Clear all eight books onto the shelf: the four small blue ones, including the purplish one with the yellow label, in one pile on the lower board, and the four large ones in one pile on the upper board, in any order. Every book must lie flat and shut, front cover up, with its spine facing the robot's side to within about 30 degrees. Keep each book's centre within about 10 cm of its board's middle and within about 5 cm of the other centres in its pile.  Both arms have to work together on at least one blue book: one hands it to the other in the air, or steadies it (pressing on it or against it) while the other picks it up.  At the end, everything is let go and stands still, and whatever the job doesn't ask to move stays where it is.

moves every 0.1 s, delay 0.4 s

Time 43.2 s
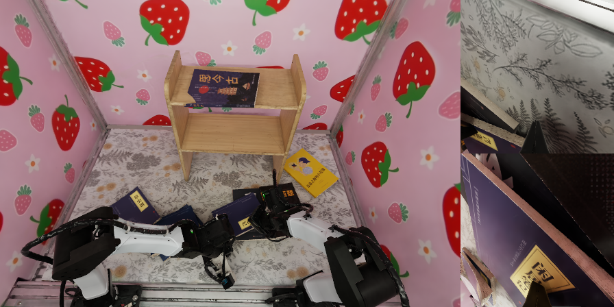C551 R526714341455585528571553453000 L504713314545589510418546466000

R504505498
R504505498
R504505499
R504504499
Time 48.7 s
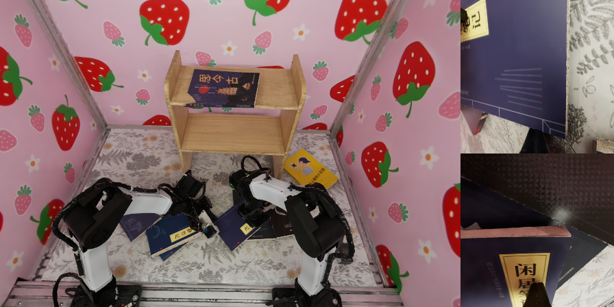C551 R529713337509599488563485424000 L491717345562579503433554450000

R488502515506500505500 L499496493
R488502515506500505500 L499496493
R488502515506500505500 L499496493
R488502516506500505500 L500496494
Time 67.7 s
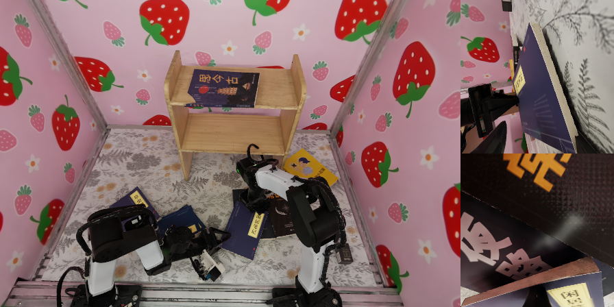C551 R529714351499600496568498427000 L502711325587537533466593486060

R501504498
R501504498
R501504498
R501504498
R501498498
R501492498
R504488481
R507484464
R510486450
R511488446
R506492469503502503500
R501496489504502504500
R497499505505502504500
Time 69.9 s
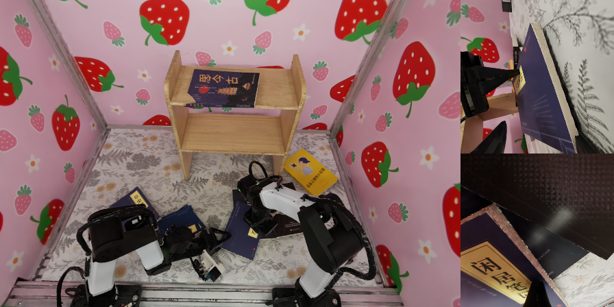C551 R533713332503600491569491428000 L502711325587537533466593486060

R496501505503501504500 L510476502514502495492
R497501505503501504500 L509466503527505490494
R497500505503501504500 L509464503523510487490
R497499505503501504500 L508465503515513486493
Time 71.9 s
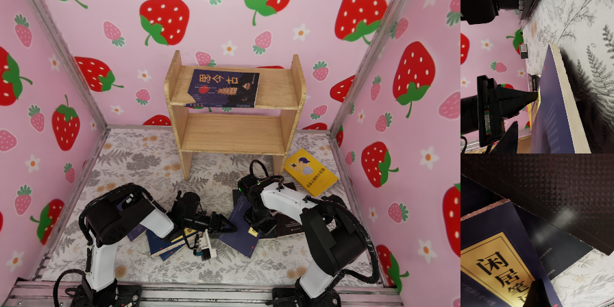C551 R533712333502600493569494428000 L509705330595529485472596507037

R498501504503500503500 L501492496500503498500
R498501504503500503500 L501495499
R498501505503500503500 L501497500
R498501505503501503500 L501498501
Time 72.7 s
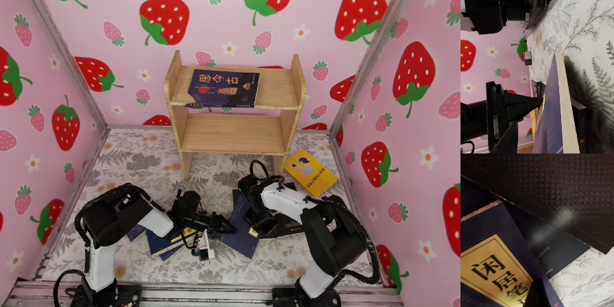C551 R533712332503600493569493428000 L509703328594527479474596507037

R497501505503500503500
R497501505503500503500
R497501505503500503500 L499504502502498502486
R498501506503501503500 L498509502503497503486
R497502506503501504500 L497515503504497505470
R497501506503501504500 L495521504503496506477
R494502507504500505500 L496516504503496504489
R494502507503500505500 L500505505504498500493
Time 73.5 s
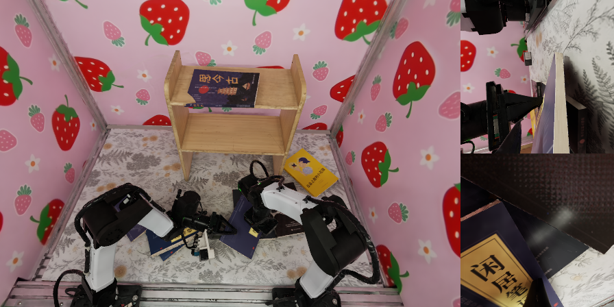C551 R533712332503600492569492428000 L509702328594527479474596508024

R503482505503500506500 L500503504503498500493
R513462504504499506500 L500501504502498499493
R522452510506495513500 L500490504501492497493
R530446515509491517500 L500481503500487496493
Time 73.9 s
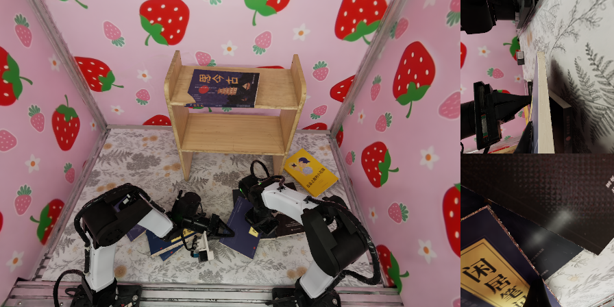C551 R534712332504600492568491428000 L507706327593532481469595508008

R535451519514485520500 L498476504498478495493
R535457518517480521500 L499475505497471495493
R534459516523475519500 L499480510496465495493
R534458515528473516500 L498482516496462495493
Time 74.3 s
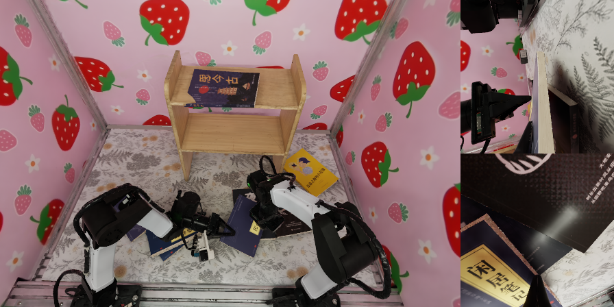C551 R538706334496600495568499426000 L508703328594529483472596509008

R532458512532473511500 L496491520497469496493
R530459510534474507500 L494499522498476498493
R516469506526478503500 L492506520498483501493
R503479504518483501500 L492510516498487502493
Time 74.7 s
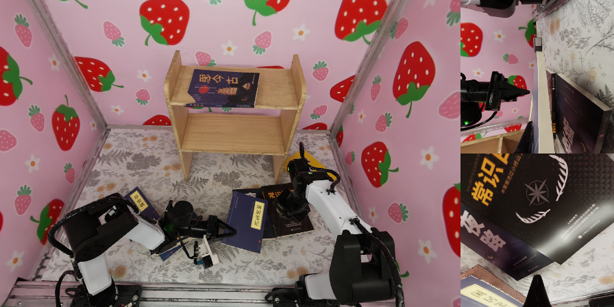C551 R555694342476596513572526436000 L509692324598522504478598503008

R494485503511487501500 L492511512498490502493
R494487503509492501500 L492511509498492502493
R496488503508495501500 L494510507499494502493
R497488503507496500500 L496509505499496502493
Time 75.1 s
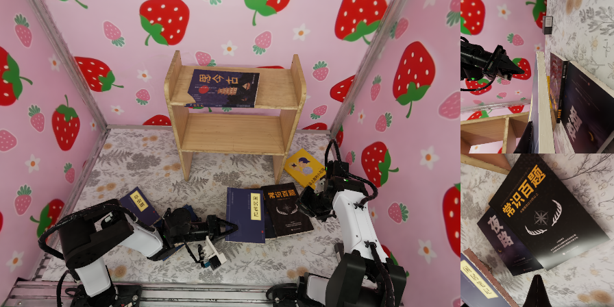C551 R564687344468590529579542455000 L510689327597518517481598500008

R498489502506498500500 L498507504500497502493
R499492502504499500500 L499506502
R500495502 L499506500
R501498502 L500504499
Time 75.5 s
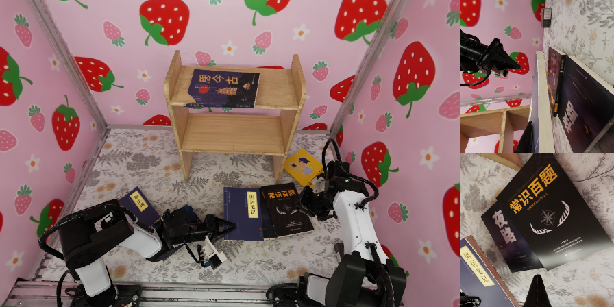C551 R563686344466589530581544461000 L508690328596519521481598498008

R501498502 L500503499
R501499502
R501499502
R501499502
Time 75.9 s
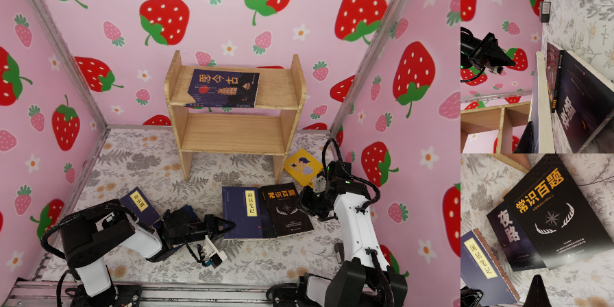C551 R563684344465588532581545464000 L508691329595520524480598497008

R501499501
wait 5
L507495514496491503493
L513489529492482505493
L515475542490471507493
L512461547489464506493
L498453544490459507493
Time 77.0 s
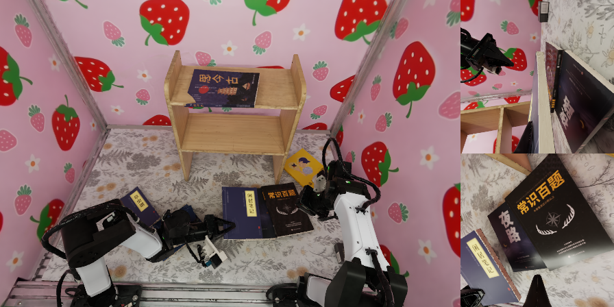C551 R563683345465588533582546464000 L508693330595522524478598497008

L486455540489457509493
L469454531491455511493
L458448525493454511493
L444438515498455510493
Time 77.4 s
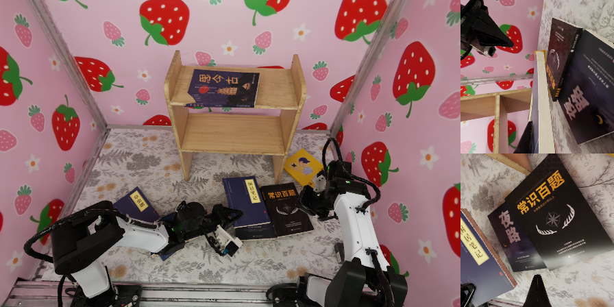C551 R563683345465588533582546464000 L515684339586528543476596486008

L434429510501455509493
L443435520502459508493
L457443533501463507493
L479465554498469507493
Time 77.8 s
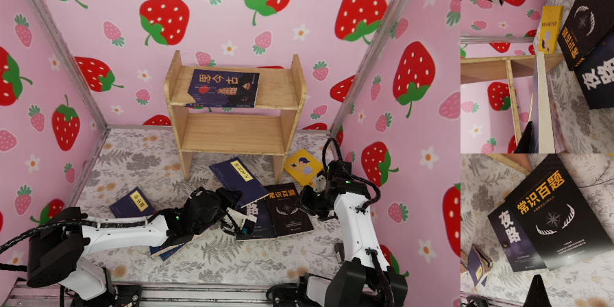C551 R563683345465588533582546464000 L511664348558537573478593470008

L494488570495473509493
L497509579493477509493
L496516578492480508493
L494515568494485505493
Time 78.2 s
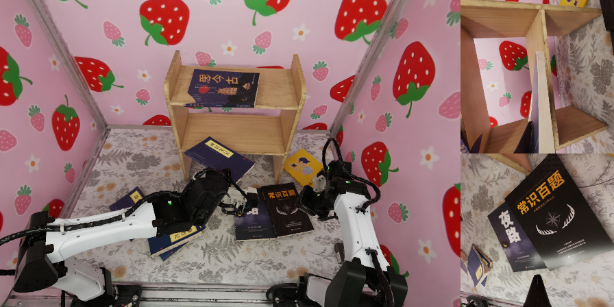C551 R563683345465588533582546464000 L503643354534536587487593467008

L496511561496489503493
L497511548498493502493
L500512541498497501493
L499514525
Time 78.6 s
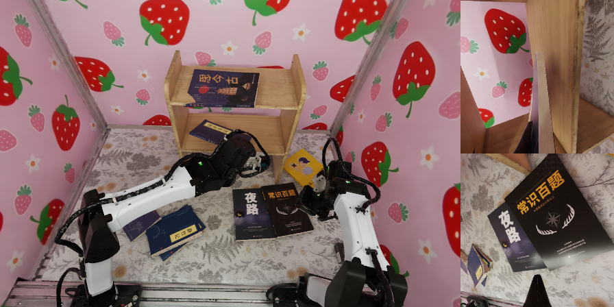C551 R563683345465588533582546464000 L507645383509543590489590458008

L498513515
L497509506
L498507503
L497506503
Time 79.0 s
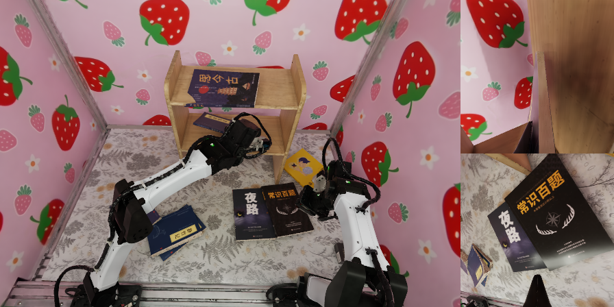C551 R563683345465588533582546464000 L508650397504544590491589456008

L496503502
L495501503500499501519
L495500504500499501519
L494504504496497497534
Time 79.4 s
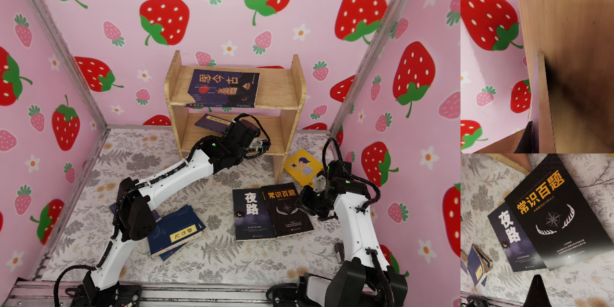C551 R563683345465588533582546464000 L508654399504545589490589455008

L494509505493496492520
L494513503491496493510
L493518499490497495500
L494517490491497498500
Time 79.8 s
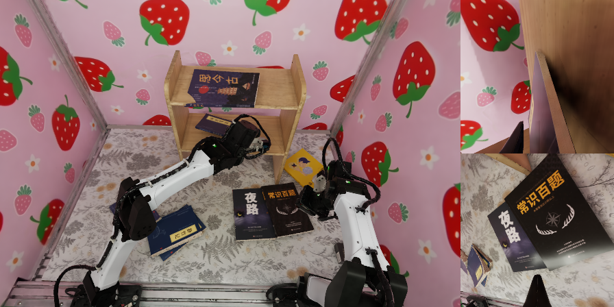C551 R563683345465588533582546464000 L509654400505545589490589456035

L496514484492498499500
L497510477494498500500
L497506471495498500500
L498498464497498499500
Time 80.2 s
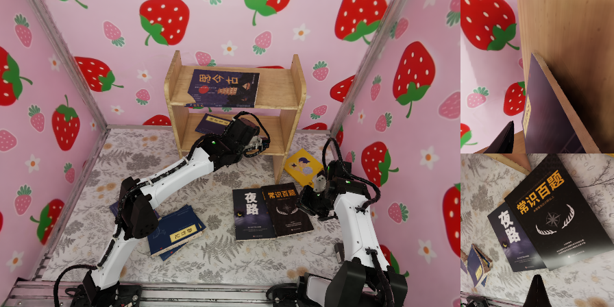C551 R563683345465588533582546464000 L508656400506549587496587451045

L498498460497499500500
L494496459
L489494459
L484490459499497501500
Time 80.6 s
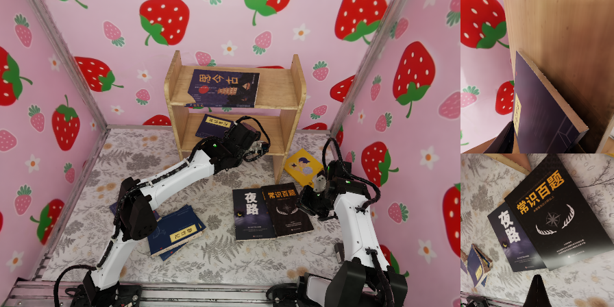C551 R563683345465588533582546464000 L508659396505552585497585448045

L481482460500496500500
L483479473501496499500
L485482484502495499500
L486489493501495500500
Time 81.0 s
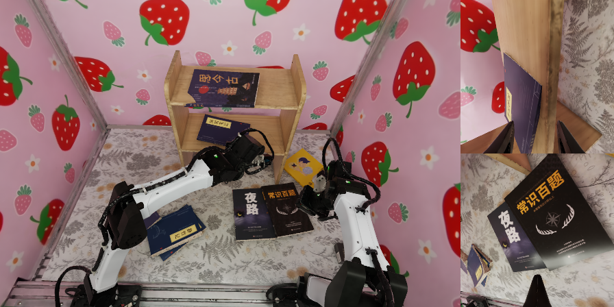C551 R563683345465588533582546464000 L509661384507555583495583445045

L487496495500496501500
L487496496500496501500
L488496496500496501500
L489493497501497500500
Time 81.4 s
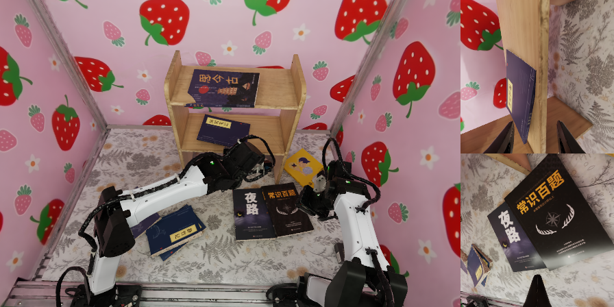C551 R563684345465588533582546464000 L508657376508554584497584446045

L492492498
L495494499
L499497500
hold
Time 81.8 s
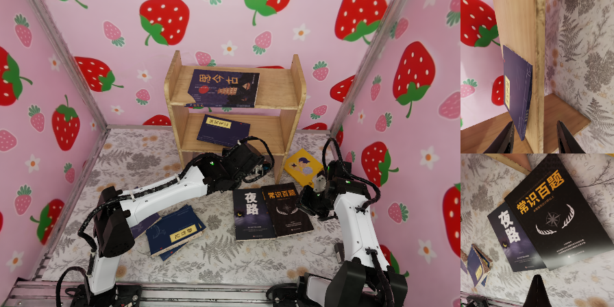C551 R563684345465588533582546464000 L507658376505555583497584445045

L502503500
L502503500
L501502501
L501502501
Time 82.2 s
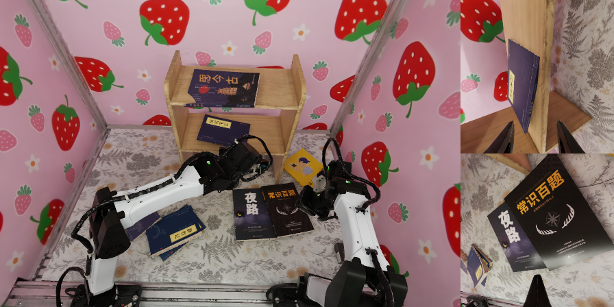C551 R563684345465588533582546464000 L505655375504554584498584446045

L502502501
L502502500
L501502501
L501502501
R507506512497495506500 L500509492498504501500
R515513523494489512500 L500515482496507500500
R527524536496485521500 L516532483491520499500
R531531539499482528500 L537537488489531495500
R530532533507483530500 L556538492490542491506
R527531529512486530500 L564540493491548490506
R514530516513490524500 L562537490495552488506
R505528509512493518500 L562535486498555487500
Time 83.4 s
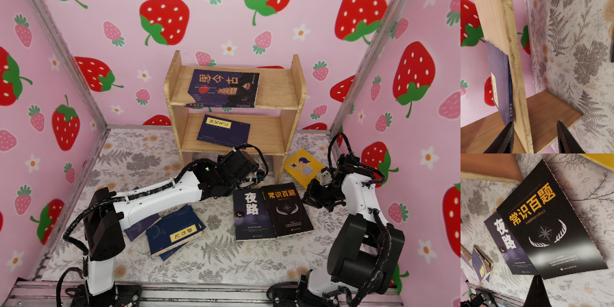C551 R574693355450584522576554463000 L505667371511562578488579440045

R496523503509495512500 L557533478503558486500
R493520504508496508500 L553528472507559485500
R493519502506498505500 L542518465512559482505
R493519500504499505500 L535509460515558479505
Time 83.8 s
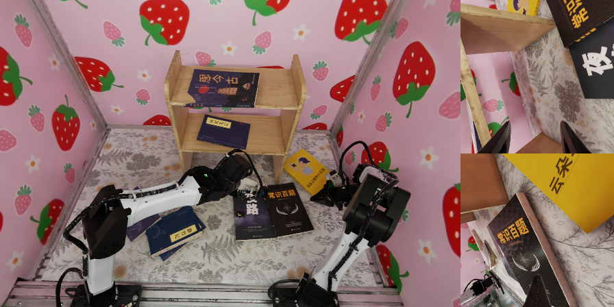C551 R584707362431569521563572472000 L518680369546566559468575442053

R493518498503499505500 L524505460517552479505
R493516499502499505500 L517504463517546479500
R492513498501500505500 L511510470514535483500
R492510497501500505500 L507516476511526486500
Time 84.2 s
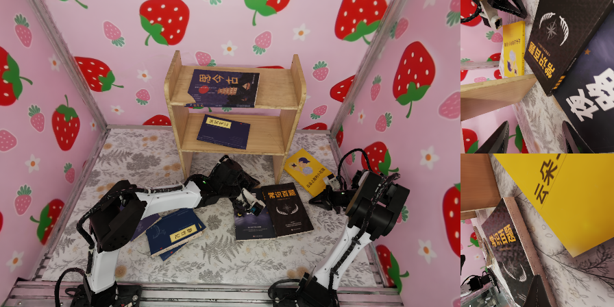C551 R584713363429566523562575478000 L528691362577557529452581465058

R492508496501500505500 L504521484507517491500
R492507496500500505500 L502524489504512494500
R492505496500500505500 L501522494502508495500
R492503495500500505500 L500522495501506496500
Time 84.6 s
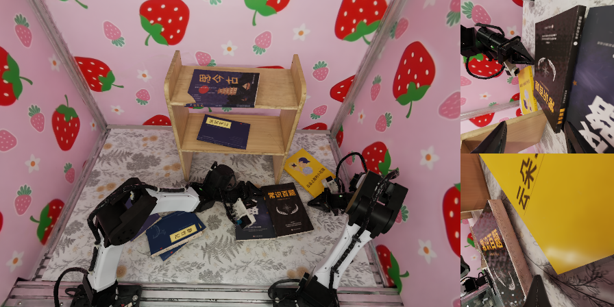C551 R584717364429566524563575479000 L532695354590543506458590491060

R491502495500500505500 L499521495501505497500
R491502495499500505500 L499520495500504498500
R492502495499500505500 L498517496500504499500
R494502495499500504500 L498515496500504499500
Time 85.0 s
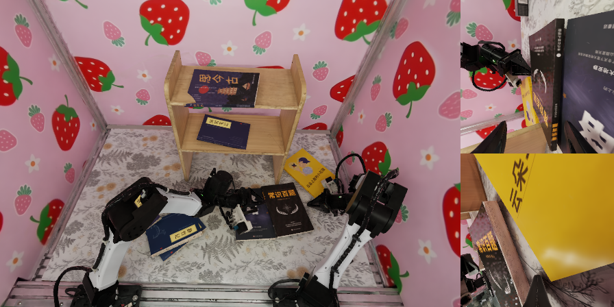C551 R584718364429566524563575480000 L532701353592539501461592497060

R495502496499500503500 L498514495499504499500
R496502496 L498513495499504499500
R498502497 L497512495499504499500
R500502498 L497511495499504500500
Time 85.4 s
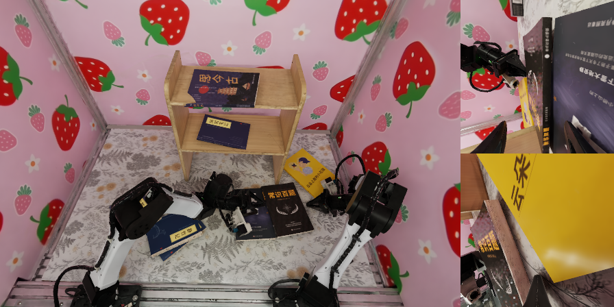C551 R583718364428564525561577480000 L533705353592538501462592498060

R500502498 L497510494498504500500
R500502498 L497510494498504500500
R501502498 L497510494498504500500
R501502498 L497509495498503500500
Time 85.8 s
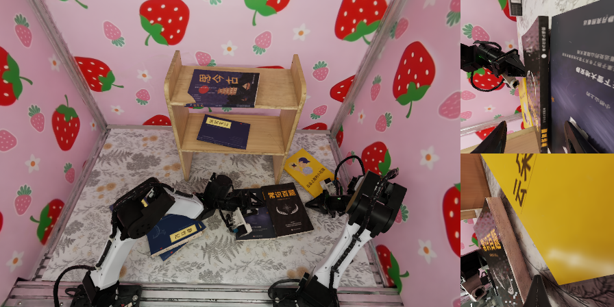C551 R582718364426562525559578480000 L533706353593538502463593499060

R501502498 L497506497
R500502498 L499502499
R500502498 L499502499
R501502499
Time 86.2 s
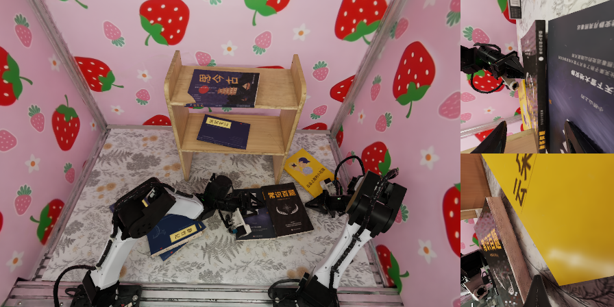C551 R582718363426562525559578480000 L532707352593537499463593498060

R501502499 L500502499
R501502499
L500502500
hold
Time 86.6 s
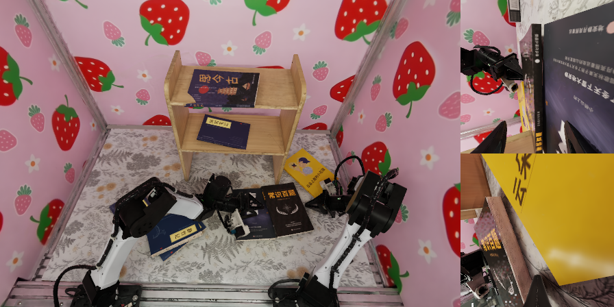C551 R582718363426562525559578480000 L532708352593537498463593499060

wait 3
R494500500
R488499499
R482499498 L500502500
R477499497
R476499498501499497500
R475499499502499497500
R476499500502500497500
R477499500502500497500
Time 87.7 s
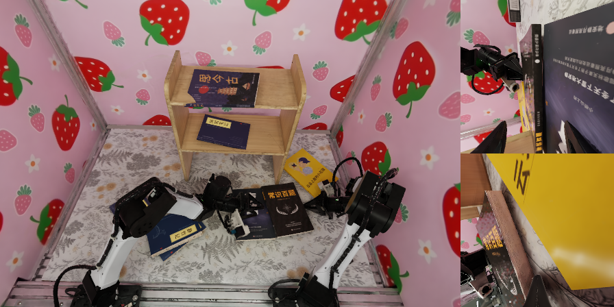C551 R579718362424560525556580478000 L532708352593537498463593499060

R480499501502500496500
R482499501502500496500
R487499502502501497500 L502501501
R492499502501501497500 L505500501
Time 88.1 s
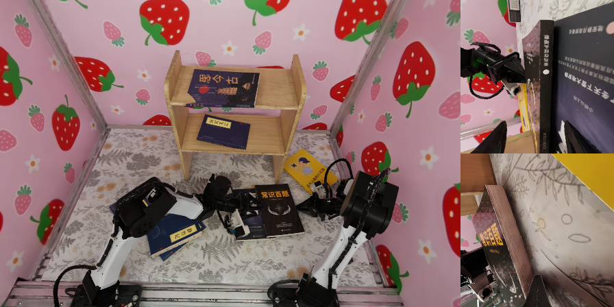C551 R570718360424560524556580478000 L532708352593537498463593499060

R494499503 L508498502
R494499502 L510496503
R493499502502499498500 L510491504498498501500
R493499502502499498500 L511486503496498501500
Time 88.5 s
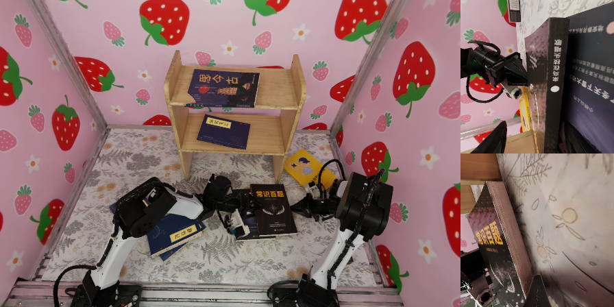C551 R565718359424561524557579479000 L532708352593537498463593499060

R494499501 L510480503495497500500
R495499501 L510474503495497499500
R495499501 L509475505497499497500
R495499501 L508476507499500494500
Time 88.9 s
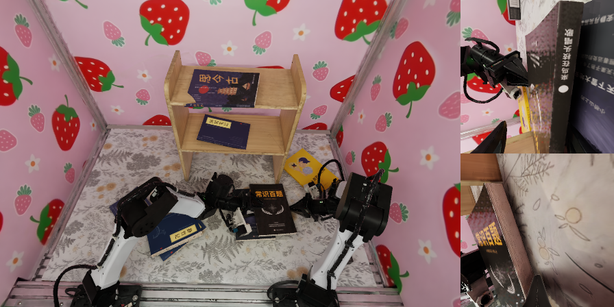C551 R565718359425561524557579478000 L534708353593538498462593497060

R496499501 L505482506501501494472
R496499501 L503487505503501493472
R496499501 L503490503503501493460
R496499501 L502488503504501492467
